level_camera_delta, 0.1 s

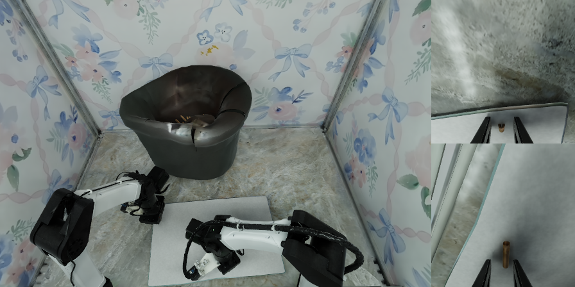R -10 850 231, 3 100 0, -54 2 84, 24. L -257 860 386, 0 100 0, 12 0 99, 25. Camera 876, -3 75 66, 100 4 0

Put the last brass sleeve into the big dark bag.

R494508502501501503501 L500500500500500500501
